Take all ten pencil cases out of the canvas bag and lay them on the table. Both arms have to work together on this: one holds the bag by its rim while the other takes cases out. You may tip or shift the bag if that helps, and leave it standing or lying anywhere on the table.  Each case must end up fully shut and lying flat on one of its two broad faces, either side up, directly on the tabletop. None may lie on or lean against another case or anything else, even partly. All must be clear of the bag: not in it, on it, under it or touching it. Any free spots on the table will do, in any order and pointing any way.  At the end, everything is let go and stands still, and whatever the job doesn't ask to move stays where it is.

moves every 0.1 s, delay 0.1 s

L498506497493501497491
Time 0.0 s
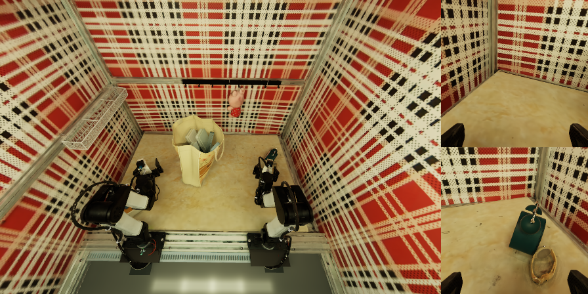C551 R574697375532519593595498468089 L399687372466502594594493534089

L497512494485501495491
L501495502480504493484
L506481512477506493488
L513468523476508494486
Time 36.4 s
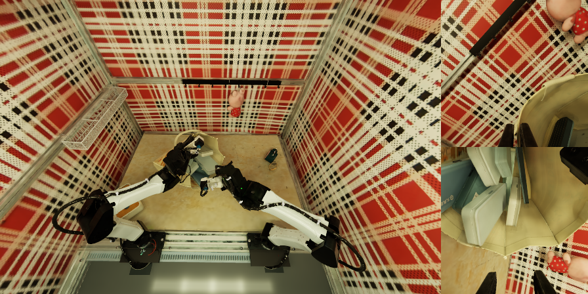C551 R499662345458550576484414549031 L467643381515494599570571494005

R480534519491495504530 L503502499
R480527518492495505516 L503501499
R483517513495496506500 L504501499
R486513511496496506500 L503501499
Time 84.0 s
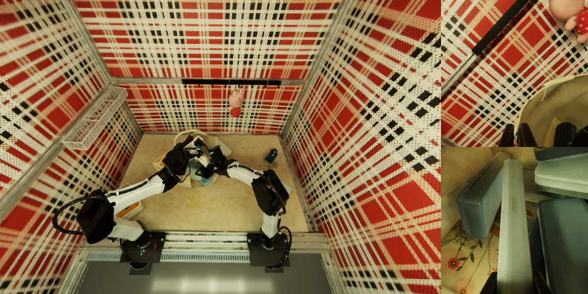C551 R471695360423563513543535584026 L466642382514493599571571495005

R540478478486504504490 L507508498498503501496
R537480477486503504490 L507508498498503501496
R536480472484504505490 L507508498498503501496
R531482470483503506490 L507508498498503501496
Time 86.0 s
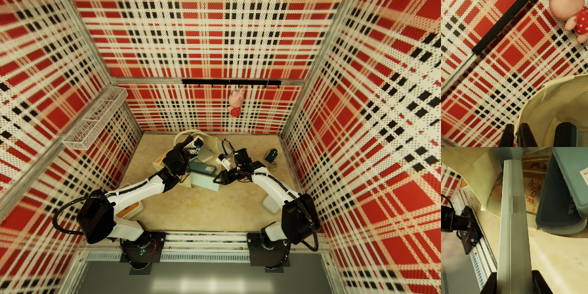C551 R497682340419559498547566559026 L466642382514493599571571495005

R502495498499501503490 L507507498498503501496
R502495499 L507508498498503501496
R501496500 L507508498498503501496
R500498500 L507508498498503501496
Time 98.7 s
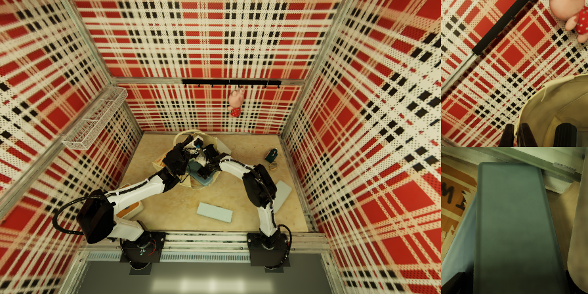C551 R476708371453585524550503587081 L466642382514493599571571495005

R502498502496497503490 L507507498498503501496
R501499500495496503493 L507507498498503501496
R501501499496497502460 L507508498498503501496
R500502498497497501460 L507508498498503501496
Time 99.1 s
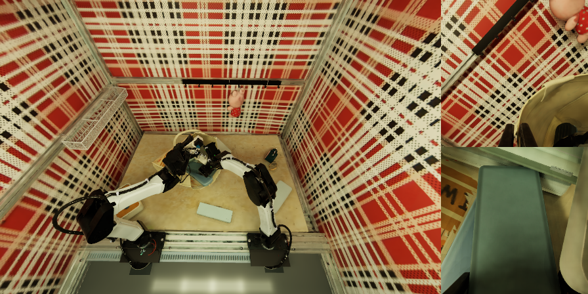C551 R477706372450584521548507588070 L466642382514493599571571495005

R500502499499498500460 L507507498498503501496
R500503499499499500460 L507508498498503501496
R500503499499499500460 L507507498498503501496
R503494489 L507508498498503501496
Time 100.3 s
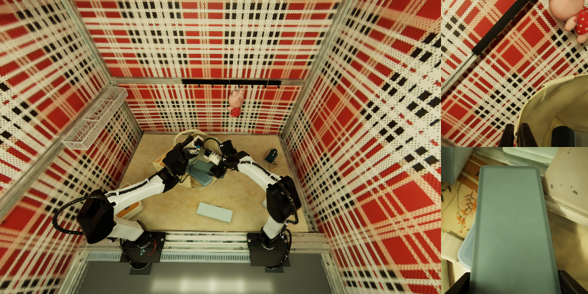C551 R493689362443579521545508589069 L466642382514493599571571495005

R519496486499499501490 L507508498498503501496
R517495487 L506507498498502501496
R516492489 L507507498498503501496
R513491489501500502490 L507508498498503501496
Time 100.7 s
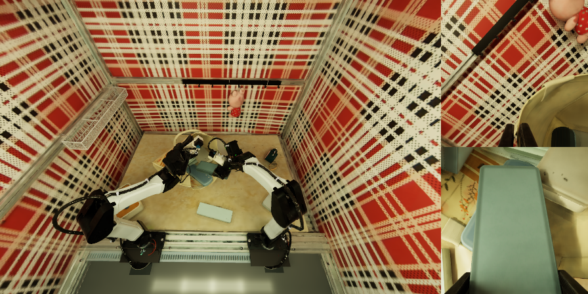C551 R498688360442579521544509590069 L466642382514493599571571495005

R512491489 L507508498498502501496
R512493488 L506508498498502501496
R512493490501500501490 L506508498498502501496
R510495490 L507507498498503501496
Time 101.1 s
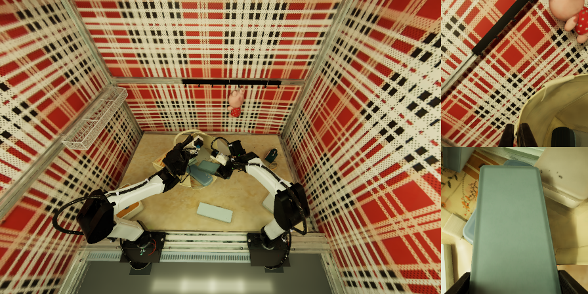C551 R501686359441578521543508590069 L466642382514493599571571495005

R508496490 L507508498498503501496
R505497491 L506508498498502501496
R505497491 L507508498498502501496
R505497492 L507508498498503501496
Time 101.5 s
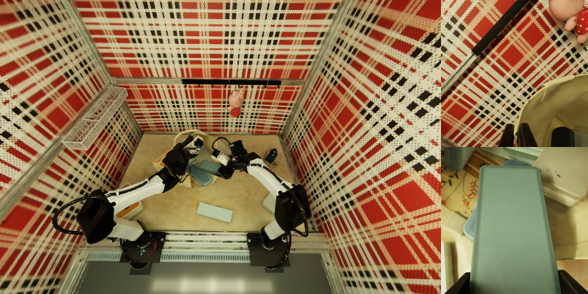C551 R502685359441578522543508590069 L466642382514493599571571495005

R505497492 L506508498498502501496
R504497493 L507507498498502501496
R502498496 L507508498498503501496
R501500498 L506507498498502501496
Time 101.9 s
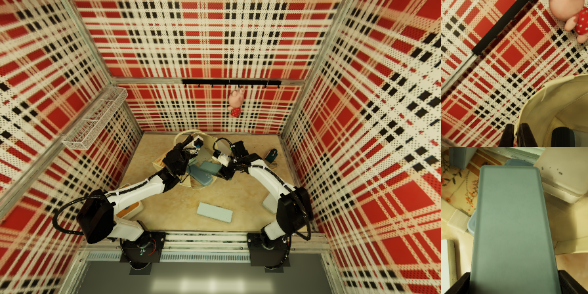C551 R503684357441577522543508590069 L466642382514493599571571495005

R500502500 L506507498498502501496
L507507498498503501496
L507507498498503501496
L506508498498502501496
R518488499502504501490 L507508498498502501496
R536475497504507502490 L507507498498503501496
R551463498506510503490 L506508498498503501496
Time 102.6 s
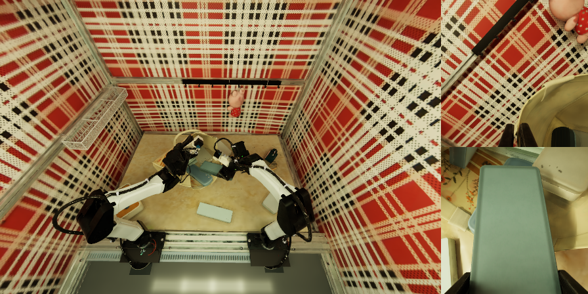C551 R505683357441577523545508589069 L466642382514493599571571495005

R554456498509510504490 L506507498498502501496
R546468505507508502490 L507508498498503501496
R538482513505507501490 L507508498498503501496
R530490520504506500490 L506508498498502501496
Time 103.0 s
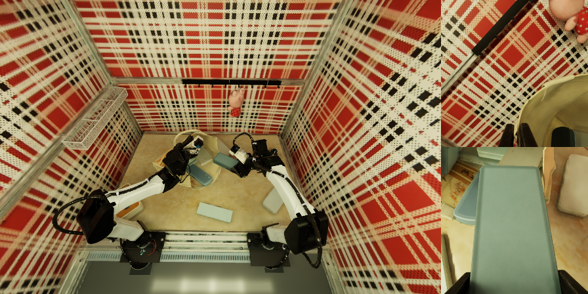C551 R523671358443572538558502582069 L466642382514493599571571495005

R523495530504505500490 L507507498498502501496
R518498538505505500490 L507508498498503501496
R515502544505505500490 L506508498498502501496
R512505548506504500490 L506508498498502501496
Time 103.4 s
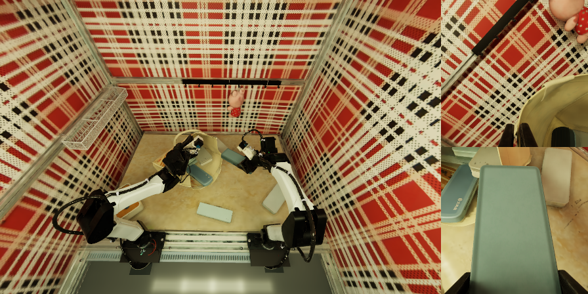C551 R532673365446573543564502576069 L466642382514493599571571495005

R510505551508504500490 L507507498498503501496
R508505553509504500490 L507508498498503501496
R506507553508503499490 L507508498498502501496
R505509553508504499490 L507508498498502501496
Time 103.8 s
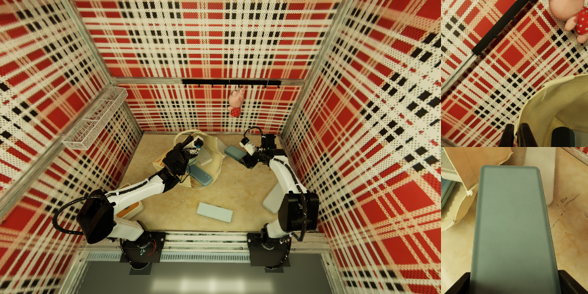C551 R536679377449573546568502573069 L466642382514493599571571495005

R505510553508504499490 L506507498498502501496
R504514552508504499490 L507508498498503501496
R504516552507505499490 L507508498498503501496
R503517552507505499490 L507508498498503501496
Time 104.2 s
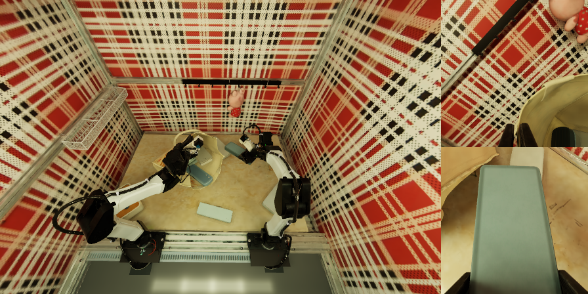C551 R537686389449572547569501572069 L466642382514493599571571495005

R503518551507505499490 L507508498498502501496
R502519551508505499490 L507508498498502501496
R502520550508505499490 L506508498498502501496
R502521550508506499490 L506508498498503501496
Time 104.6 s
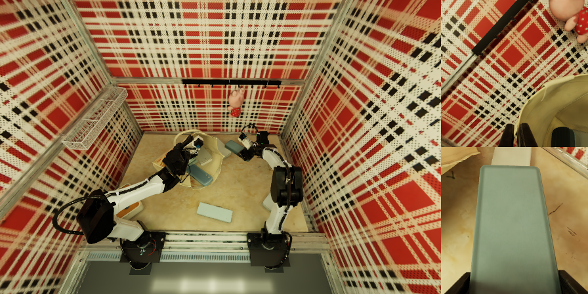C551 R537695400450571550571500571069 L466642382514493599571571495005

R501521551508506499490 L507508498498503501496
R501520551508506499490 L507508498498502501496
R501521550509506500490 L507507498498502501496
R501523549509506500490 L506507498498502501496
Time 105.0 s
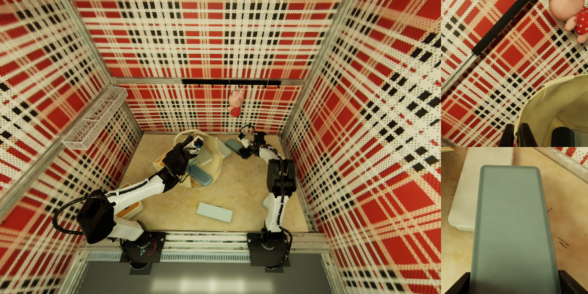C551 R538705411453570553573498568069 L466642382514493599571571495005

R501522545508505500490 L506507498498503501496
R501521541508505500490 L507508498498503501496
R501519537508505500490 L507508498498502501496
R501519531507505500490 L507508498498502501496
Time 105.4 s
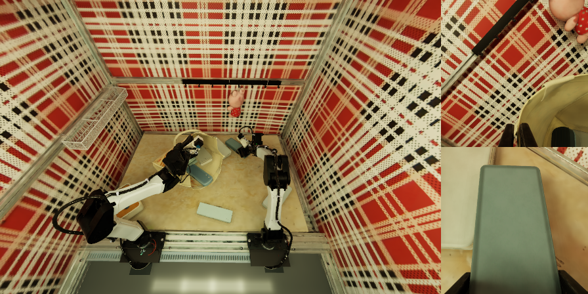C551 R538714420454568556575496566069 L466642382514493599571571495005

R501521528507504499490 L507508498498503501496
R501514522506504499490 L506508499498502501496
R501506518506503499490 L507508498498502501496
R501498516505503499490 L507508498498503501496
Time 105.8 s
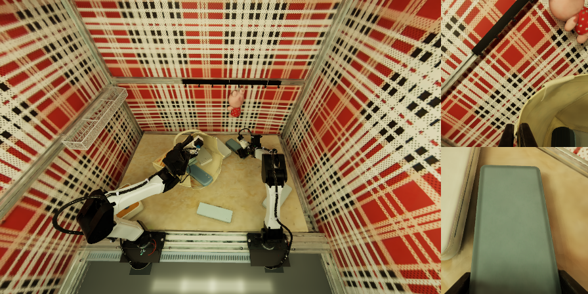C551 R538721424455567558576495565069 L466642382514493599571571495005

R500496515505502499490 L506508498498503501496
R500497514504502499514 L506507498498502501496
R500498513504502499514 L507508498498502501496
R500500510503502500513 L507508498498502501496
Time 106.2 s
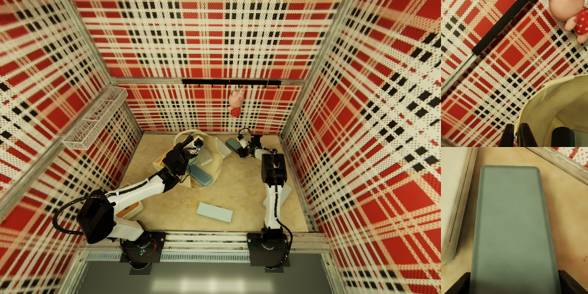C551 R538720426455566560577493564075 L466642382514493599571571495005

R500504505 L506508498498502501496
R499507500 L506508498498502501496
R499506499 L506508498498503501496
R501489495 L507508498498502501496
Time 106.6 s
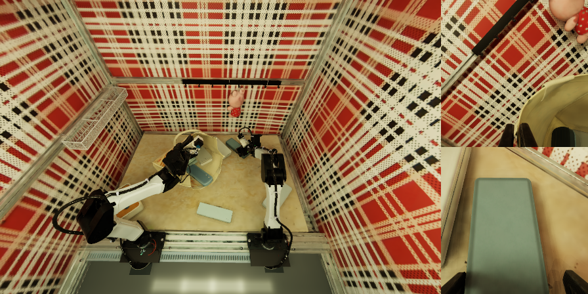C551 R539720428456564563578492563081 L466642382514493599571571495005

R504474491 L507508498498503501496
R500462474500501501500 L506507498498502501496
R495449458501502502500 L507508498498502501496
R492444451503502504500 L507507498498503501496
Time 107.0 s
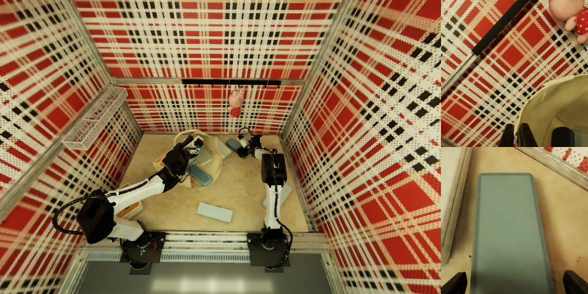C551 R539719425457566561578494562081 L466642382514493599571571495005

R488447456505502505500 L506508498498502501496
R488457460505502505500 L507508498498502501496
R493475472502502503500 L506507499498502501496
R494478471502502503500 L506507498498502501496
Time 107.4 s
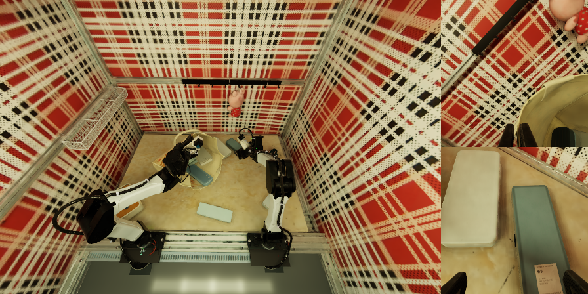C551 R536705411455563564580495560081 L466642382514493599571571495005

R494475468503502504500 L507507498498503501496
R491472458504502505500 L507507498498503501496
R492472470505501504500 L506508499498502501496
R491470473506501504500 L507508498498502501496
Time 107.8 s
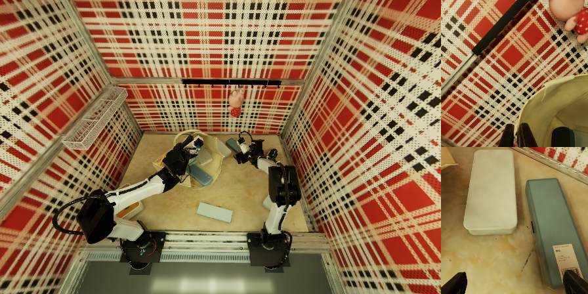C551 R533702401455562564581498559081 L466642382514493599571571495005

R490473470506502504500 L507508498498503501496
R489477459504502505500 L506508498498502501496
R491479469504501504500 L506508498498502501496
R490477472505502505500 L507508498498503501496
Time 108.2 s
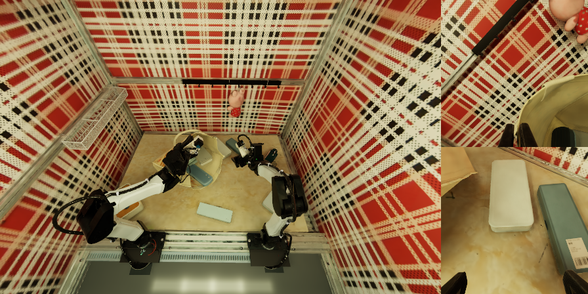C551 R529696391453558567581499558081 L466642382514493599571571495005

R488479470506502506500 L506507499498502501496
R483482459505502506500 L506508498498502501496
R487483470504501505500 L507508498498503501496
R486481474506502506495 L507508498498503501496
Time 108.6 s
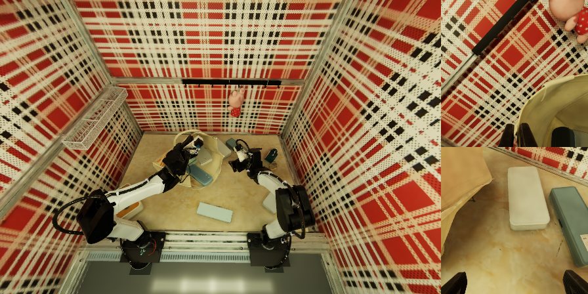C551 R524692382451554569581500558081 L466642382514493599571571495005

R485484474506502506495 L506507498498502501496
R479488464505502507500 L507508498498502501496
R484487473505501505500 L507508499498502501496
R485485477506503506500 L506507499498502501496
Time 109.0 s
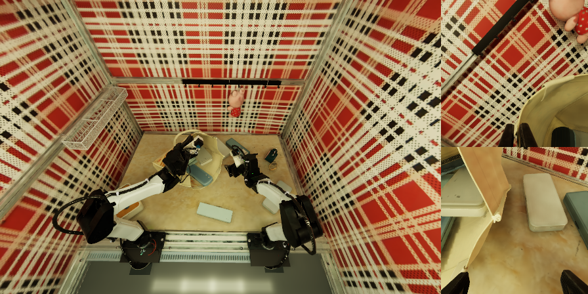C551 R518690374448550570581502558077 L466642382514493599571571495005

R484487476506503507500 L506507498498502501496
R478490468505503508500 L507507498498503501496
R484490476505502507500 L507507498498503501496
R486488479505503508500 L507508498498502501496
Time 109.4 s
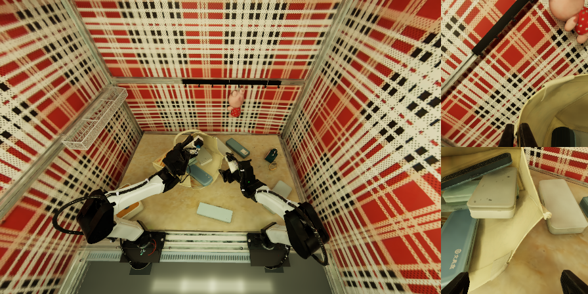C551 R508687364444544570580505560077 L466642382514493599571571495005

R485488478506503508500 L506508499498502501496
R482490472506503509500 L506507498498502501496
R485490477506502508500 L507508498498503501496
R492488483505504508489 L506508498498502501496
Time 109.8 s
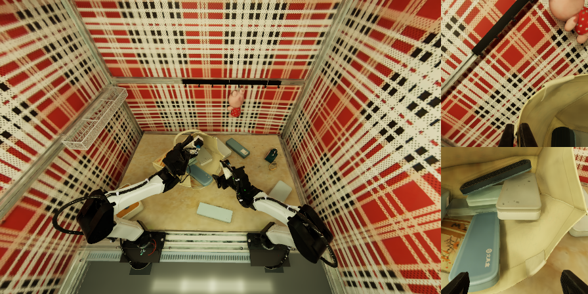C551 R501687355441539571578508562077 L466642382514493599571571495005

R496488487505504507489 L506508498498502501496
R496488485505503507494 L506508499498502501496
R497490486504502506500 L507508498498503501496
R499491489504503506500 L507508498498503501496
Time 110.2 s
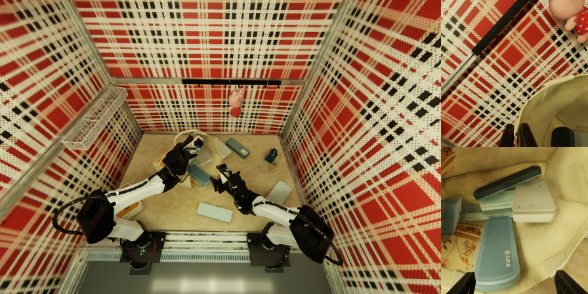C551 R496685351439534572578510561067 L466642382514493599571571495005

R501492491503503505500 L506507498498502501496
R501493491503502504500 L506508498498502501496
R502493492503502504500 L507508498498503501496
R501493492503502504500 L507508498498503501496
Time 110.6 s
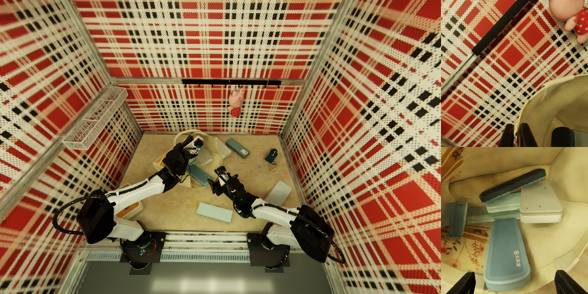C551 R494685348439531573578511561067 L466642382514493599571571495005

R501494491503501504500 L507508498498502501496
R503494494503501503500 L507508498498502501496
R505495496503502503500 L506508498498502501496
R506495498502502502500 L506508498498502501496
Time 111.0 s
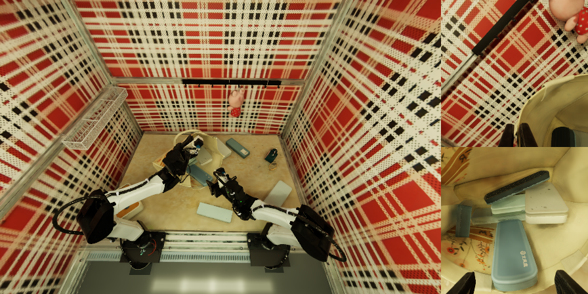C551 R493684346438530573578512561067 L466642382514493599571571495005

R506495498502501502500 L507508498498503501496
R506496498 L506508498498502501496
R506496498 L506507498498502501496
R505496498 L507508499498502501496
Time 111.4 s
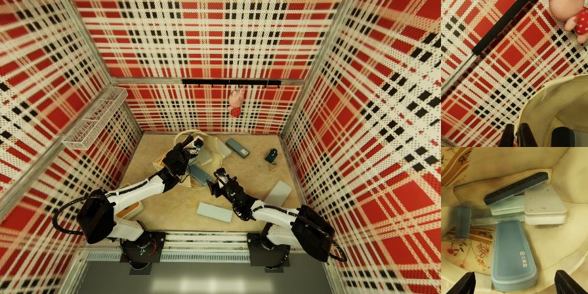C551 R493684346438529573578512561067 L466642382514493599571571495005

R503498499 L506508499498502501496
L506508498498502501496
L506508498498502501496
L507508498498503501496
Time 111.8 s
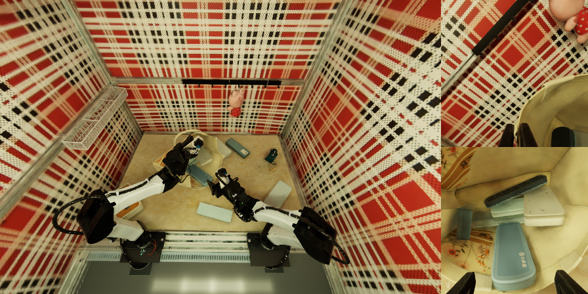C551 R494683345438527574578513561067 L466642382514493599571571495005

L506508499498502501496
L507508498498502501496
R495507504496499495506 L507507498498503501496
R490514507492497490506 L506508499498502501496
R485520509488495486511 L506508499498502501496
R483523510485494483507 L506508498498502501496
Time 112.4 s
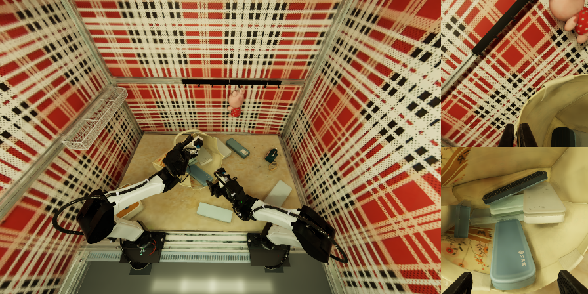C551 R493684346439532573579512561074 L466642382514493599571571495005

R484527508484493482511 L507508498498503501496
R486530505483493481508 L506508498498502501496
R491527501486493485505 L507508498498502501496
R494525499487494486500 L506508499498502501496
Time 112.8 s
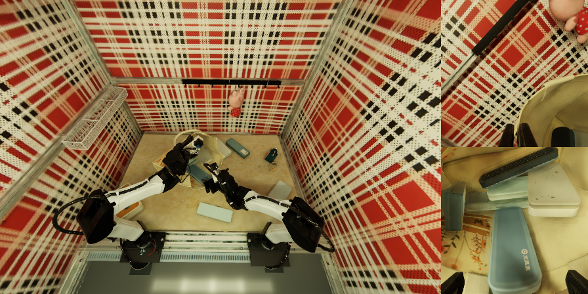C551 R487689351442548565578509562086 L466642382514493599571571495005

R495522499488494487500 L507508499498503501496
R493519501489494487500 L507507498498503501496
R494515501491495490500 L507508498498502501496
R496514500491495490500 L506508498498502501496
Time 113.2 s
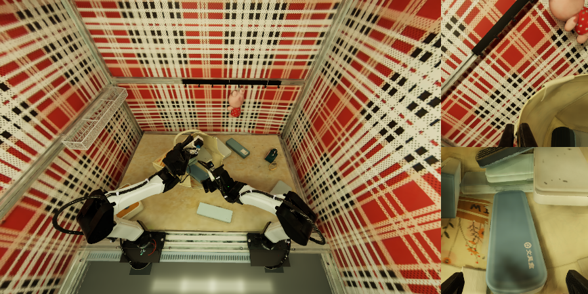C551 R485694352445560558576508564086 L466642382514493599571571495005

R497515499491495490500 L506508498498503501496
R496514500491495490500 L506508499498502501496
R496514500490495490500 L507507498498503501496
R498514499491495491500 L506508499498502501496
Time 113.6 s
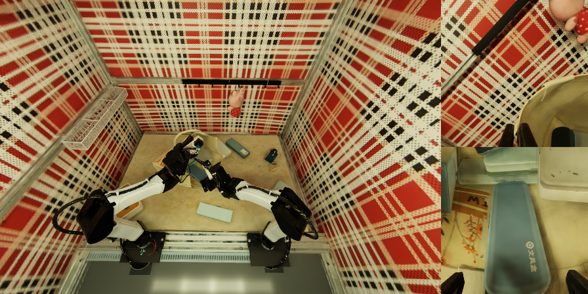C551 R484696353448567553575507565086 L466642382514493599571571495005

R499511498493496493500 L506507498498502501496
R501509496494497495500 L507508498498503501496
R500507496496497496500 L507508498498503501496
R499505498497497497500 L506508498498502501496
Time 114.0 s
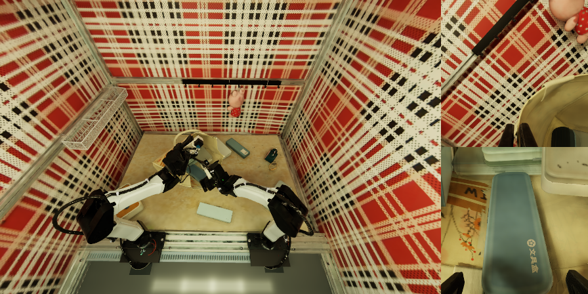C551 R484698353450571549575506566086 L466642382514493599571571495005

R499504499497498498500 L507508498498502501496
R499503499497498498500 L507508498498502501496
R500502499 L506508498498503501496
L506508499498502501496
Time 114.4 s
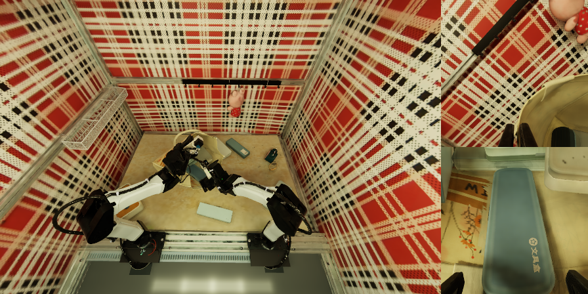C551 R484699352451573547574507567086 L466642382514493599571571495005

L507507498498503501496
L507508498498503501496
L506508498498502501496
L507508499498502501496
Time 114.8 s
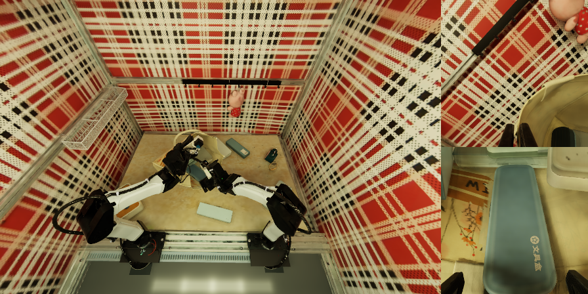C551 R484699352451574545573507568086 L466642381514493599571571495005

L507508498498502501496
R498505503496499496500 L507507498498503501496
R497511505492497492500 L506507499498502501496
R495518507490497490500 L507508498498502501496
R496525504489496489500 L507507498498503501496
R496530501491496491500 L506508499498502501496
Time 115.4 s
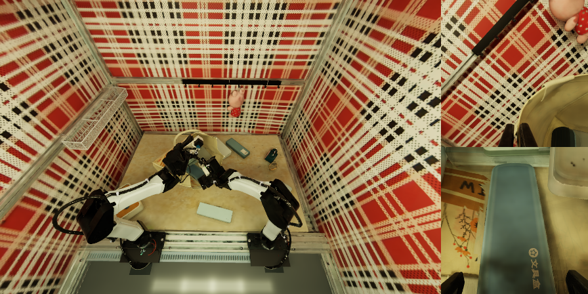C551 R481702356454579540572507569086 L466642381514493599571571495005

R494531500493497493500 L506507498498502501496
R497521499496498496500 L507508498498503501496
R498509498498499498500 L506507498498502501496
R500503496 L506508499498502501496
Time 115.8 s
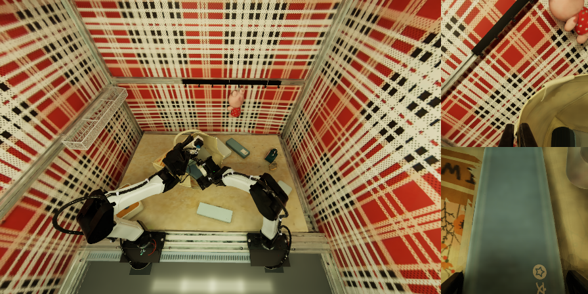C551 R480709357459585534572506570086 L466642381514493599571571495005

R500503496 L506508499498502501496
R500503496499499499460 L506508499498502501496
R500503496498499499460 L506508499498502501496
R500502497499499499460 L506508499498502501496
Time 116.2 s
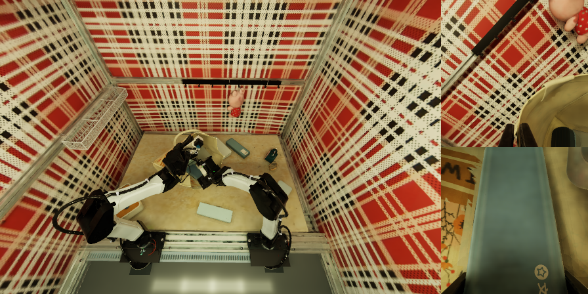C551 R480710357459585534571506570073 L466642381514493599571571495005

R501502497499500499460 L506508498498502501496
R501503497499500500460 L506508498498502501496
R508491494498498501490 L506508499498502501496
R515479491498496503490 L506508499498502501496
R526465480497492505490 L506508499498502501496
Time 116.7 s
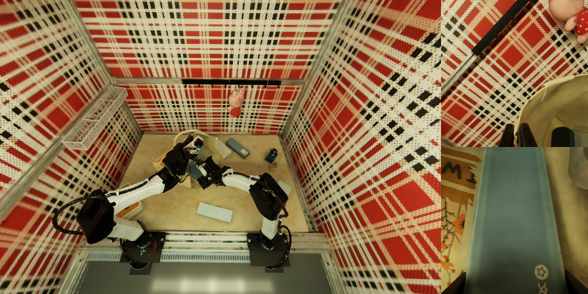C551 R480709357459585533571507570073 L466642381514493599571571495005

R536454474498490508490 L506507498498502501496
R539455473501489510490 L506508499498502501496
R537462474503489510490 L506508499498502501496
R533475475503490509490 L506508498498502501496
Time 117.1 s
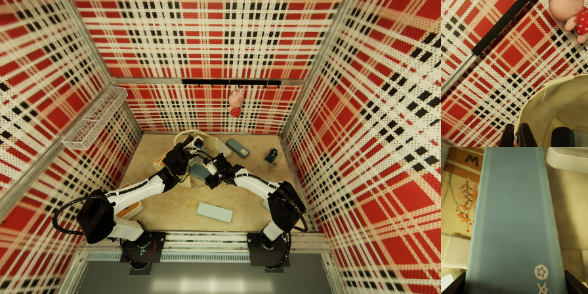C551 R491697351451582528565513575074 L466642381514493599571571495005

R523485480502492506490 L506508499498502501496
R530479484505493508490 L506507499498502501496
R541469487509495510490 L506507498498502501496
R534473490509496509490 L506508499498502501496
